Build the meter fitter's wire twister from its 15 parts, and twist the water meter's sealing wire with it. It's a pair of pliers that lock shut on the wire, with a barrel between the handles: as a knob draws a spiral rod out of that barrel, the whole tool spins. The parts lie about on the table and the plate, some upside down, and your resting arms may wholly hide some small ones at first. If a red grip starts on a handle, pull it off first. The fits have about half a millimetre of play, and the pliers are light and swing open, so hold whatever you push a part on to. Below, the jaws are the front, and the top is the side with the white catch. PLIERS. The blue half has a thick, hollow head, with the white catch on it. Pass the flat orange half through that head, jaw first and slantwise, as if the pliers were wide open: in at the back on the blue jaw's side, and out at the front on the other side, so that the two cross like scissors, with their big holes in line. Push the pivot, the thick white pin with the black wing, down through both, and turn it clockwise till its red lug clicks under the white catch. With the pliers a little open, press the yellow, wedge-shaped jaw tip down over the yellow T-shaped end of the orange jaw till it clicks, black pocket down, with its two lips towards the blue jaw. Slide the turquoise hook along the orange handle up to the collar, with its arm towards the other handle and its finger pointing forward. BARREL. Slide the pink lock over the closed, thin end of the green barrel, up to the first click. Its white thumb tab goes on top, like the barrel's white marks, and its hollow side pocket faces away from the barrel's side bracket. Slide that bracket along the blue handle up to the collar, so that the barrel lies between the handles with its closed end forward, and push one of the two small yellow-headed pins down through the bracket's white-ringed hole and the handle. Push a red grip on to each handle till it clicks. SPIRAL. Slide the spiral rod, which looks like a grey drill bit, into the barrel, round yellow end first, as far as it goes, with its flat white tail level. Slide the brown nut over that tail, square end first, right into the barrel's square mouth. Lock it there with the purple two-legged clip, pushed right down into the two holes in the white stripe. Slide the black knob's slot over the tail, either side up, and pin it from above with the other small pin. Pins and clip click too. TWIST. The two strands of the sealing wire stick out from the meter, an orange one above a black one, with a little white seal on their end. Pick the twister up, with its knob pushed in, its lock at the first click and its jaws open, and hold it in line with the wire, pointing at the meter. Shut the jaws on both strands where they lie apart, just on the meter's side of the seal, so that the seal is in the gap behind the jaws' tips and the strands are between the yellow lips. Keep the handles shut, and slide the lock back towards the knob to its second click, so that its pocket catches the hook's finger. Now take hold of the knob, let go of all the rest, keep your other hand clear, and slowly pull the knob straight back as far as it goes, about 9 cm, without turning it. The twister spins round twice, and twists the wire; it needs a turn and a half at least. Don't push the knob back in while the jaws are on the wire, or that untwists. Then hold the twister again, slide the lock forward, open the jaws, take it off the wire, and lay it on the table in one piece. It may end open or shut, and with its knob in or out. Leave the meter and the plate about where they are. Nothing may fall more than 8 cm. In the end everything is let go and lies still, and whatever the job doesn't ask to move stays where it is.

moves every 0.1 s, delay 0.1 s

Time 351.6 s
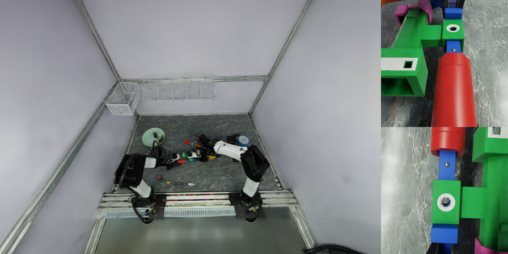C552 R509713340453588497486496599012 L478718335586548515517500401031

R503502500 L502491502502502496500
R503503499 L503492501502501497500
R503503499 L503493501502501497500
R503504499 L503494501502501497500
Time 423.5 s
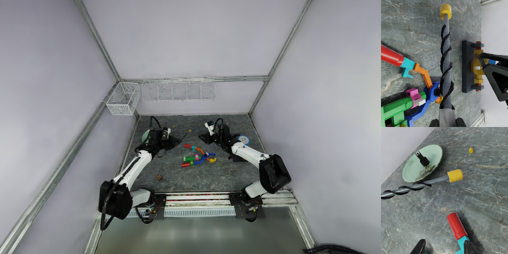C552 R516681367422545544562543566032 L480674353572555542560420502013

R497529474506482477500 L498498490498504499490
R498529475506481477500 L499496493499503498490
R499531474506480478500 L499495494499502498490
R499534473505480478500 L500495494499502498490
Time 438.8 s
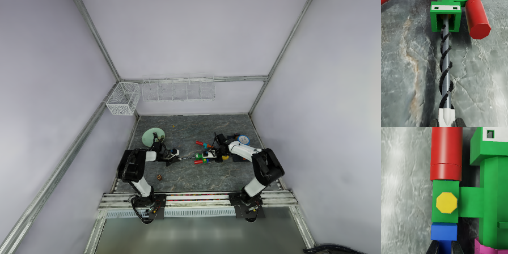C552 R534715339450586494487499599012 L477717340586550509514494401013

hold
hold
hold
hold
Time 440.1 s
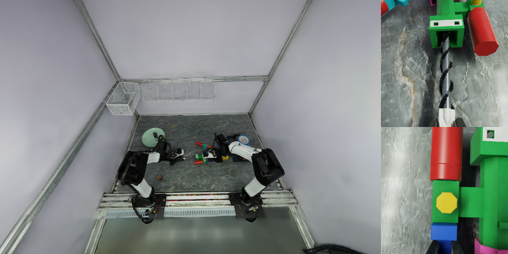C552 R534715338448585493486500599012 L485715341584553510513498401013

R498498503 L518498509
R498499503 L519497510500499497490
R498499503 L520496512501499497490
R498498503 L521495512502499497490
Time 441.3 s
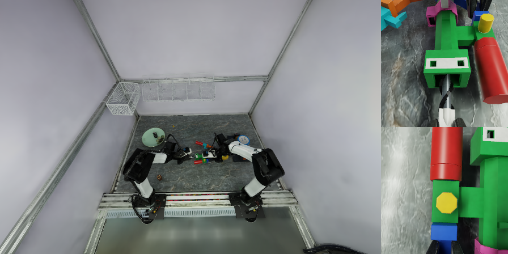C552 R534715339448585494486499599012 L499715343584553511514498401013

R499500500 L514496508502501497490
L511495507502501497490
L510495506502501497490
L509495506502501497490
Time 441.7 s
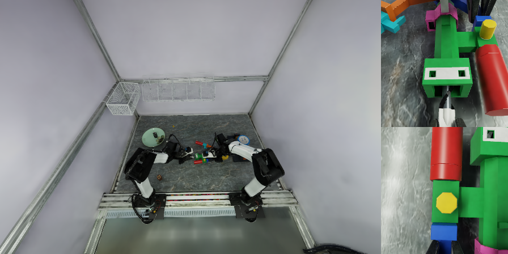C552 R534715339448585494486499599012 L500715344584553511514498401013

R501501500 L507497505501501498490
R502502500499501499490 L505499503
R504503500499502498490 L503501502500500499490
R506504500499502497490 L501502501499500499490
R506504500499502497490 L501502501
R506504500499502497490 L501502501
R506504500499502497490 L501502501
R506504500499502497490 L501502501
R505504500499502497490 L501502501
R504504499499501497490 L501502501
R504503499 L501502501
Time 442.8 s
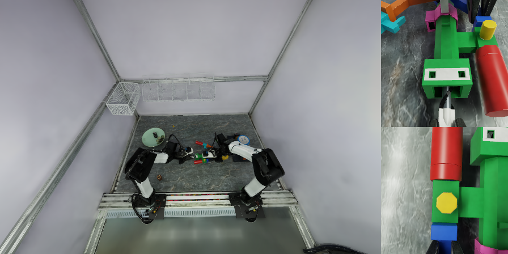C552 R534715339448585494486499599012 L500716344584553511514498401013

R503503499
R503502499
R502501499
hold
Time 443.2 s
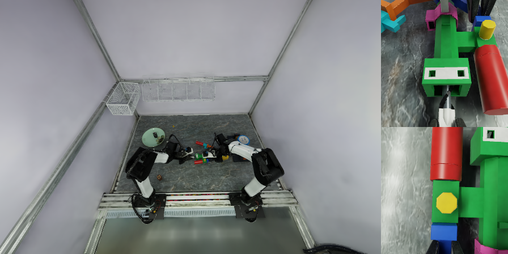C552 R534715339450586494487499599012 L501716344584553510514497401013

hold
hold
hold
L500498500500500500514
L500499500500500500508
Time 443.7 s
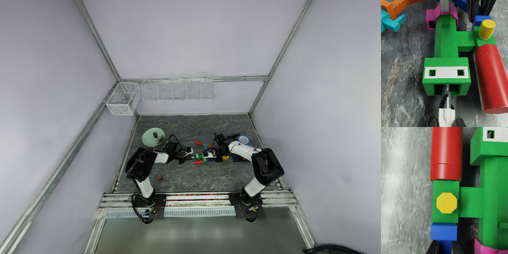C552 R535715339450587494487499599012 L501716344584553510514496401014

L500498501500500500506
L501498502
L501497502
L501497502
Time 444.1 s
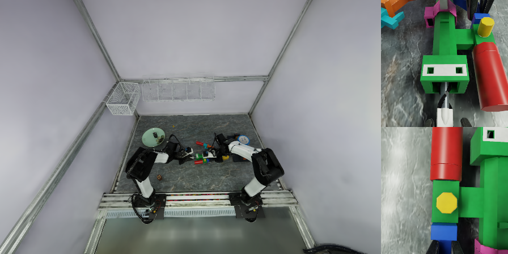C552 R535715339450587494487500599012 L500717343584553510514495401021

L501497502
L500495500
L499494498500501500500
L488487496499501501500
L479480494499501501500
L469476493497498504500
L463478491495495506500
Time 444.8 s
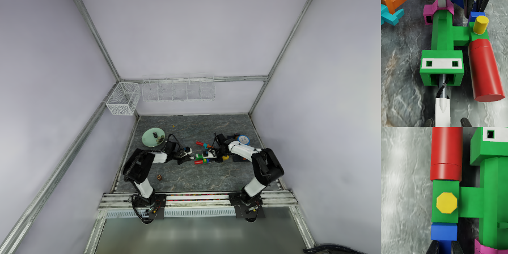C552 R535715339451587494487500599012 L495713343583555510516493401021

L465487485490491511500
L467494481486489515500
L468498479484487518504
L466500479483485520500
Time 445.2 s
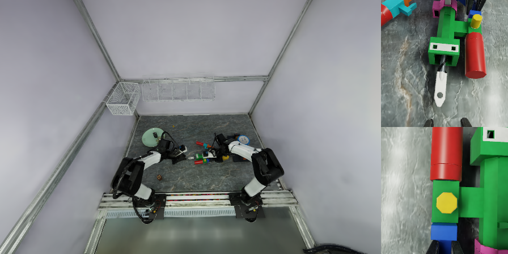C552 R535715339451587494487500599012 L487707339577563511524487404022

L464501477483485521533
L463502475482485522531
L462503474482486522516
L461503472482486523500
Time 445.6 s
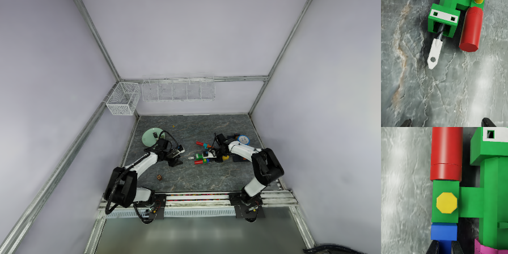C552 R535715339451587494487500599012 L479705333564576510539479410055

L461503470482487524500
L462503469482488524500
L462502470482489524500
L463502469482490525500
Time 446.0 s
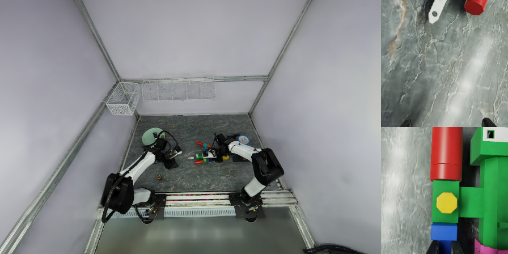C552 R535715339451587494487500599012 L471704327548588503552474419055

L464502470483492526500
L464502470483493526500
L465503471484496527500
L466504472483497528500
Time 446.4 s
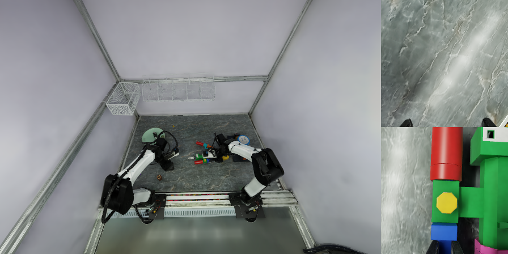C552 R535715339451587494487500599012 L463703321529595493563475427055

L467505473484499529500
L468504475485501530500
L469504477486503530500
L470503479487504530500
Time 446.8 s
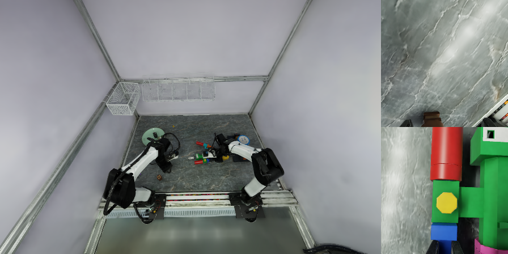C552 R535715339451587494487500599012 L458705317507598481567481428055

L474501483490503523500
L475499484492504523500
L476498485493506522500
L478498485493507522500
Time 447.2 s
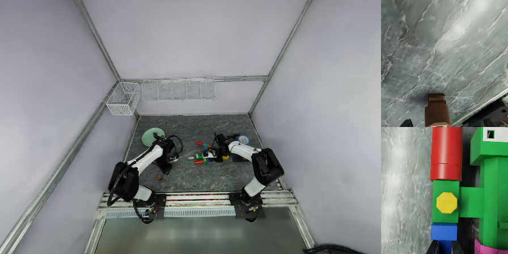C552 R535715339450587493487500599012 L455706315490596475567488427055

L477499485492508523500
L477498485493509524500
L479496487494508521500
L480495487494507519500
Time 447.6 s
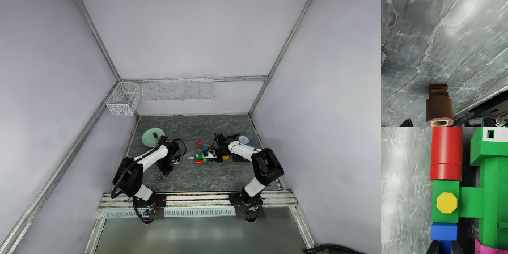C552 R535715339450587493487500599012 L453708312474592472562493422055

L481494488495507517500
L483494489495506515500
L484494490496504513500
L484493492496503511500
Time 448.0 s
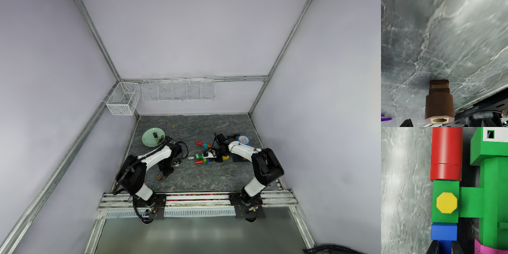C552 R535715339450587493487500599012 L453708311467590472559496419055

L484493492496502510500
L484493492496502510500
L484494491496502509500
L487494492496502508500
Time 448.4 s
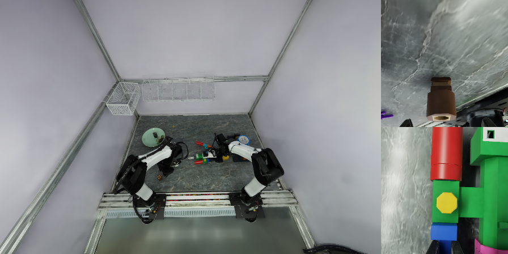C552 R535715339450587493487500599012 L451708311464589472559498419055

L490496493497502506500
L493497495497501504500
L496499497
L498500498
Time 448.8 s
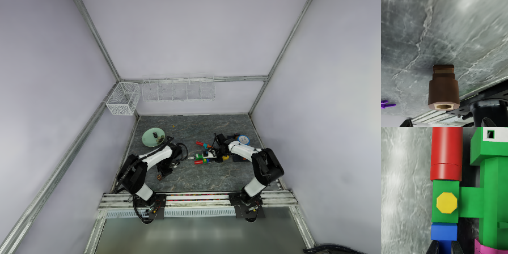C552 R535715339450587493487500599012 L449707310459586470557499418055

hold
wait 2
L499506500501500499500
L498511501502500498500
L495517500503500497500
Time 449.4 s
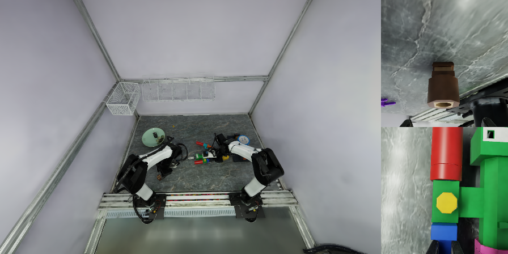C552 R535715339450587493487500599012 L448707309458585469557499418055

L495518501504501497500
L495517502505501496500
L499511505505501496500
L499509505505501496500
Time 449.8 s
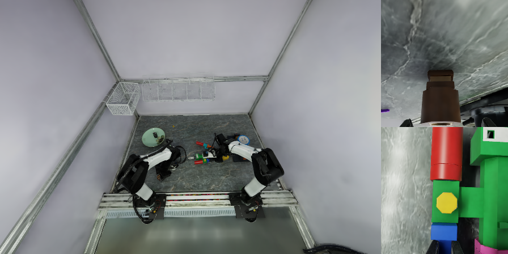C552 R535715339450587493487500599012 L446712307458585469558498418055

L499508505504501497500
L497509502504500497500
L498508502503500497500
L498507502503500497500
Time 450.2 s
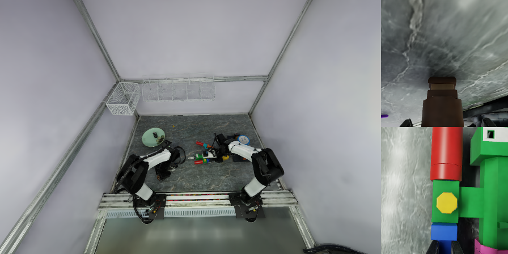C552 R535715339450587493487500599012 L445714306459586469558499418055

L499507502503501498500
L499505502503501498500
L500504503503501498500
L501502504503501498500
